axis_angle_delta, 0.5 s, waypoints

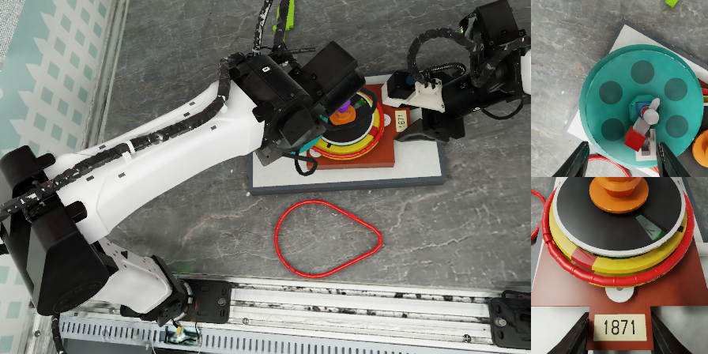R 317 -86 50, -3 71 -71, 100 3 -1, 50. L 267 111 127, 35 20 -91, 52 -85 1, 57. Camera -1 3 712, 31 21 -93, 7 -98 -20

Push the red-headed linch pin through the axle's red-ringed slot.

right rotation: -0.08 -0.68 0.73 0.1; gripper: 0.9
left position: -0.7 0.4 -0.4; rotation: -0.02 0.86 0.51 2.4; gripper: 5.8
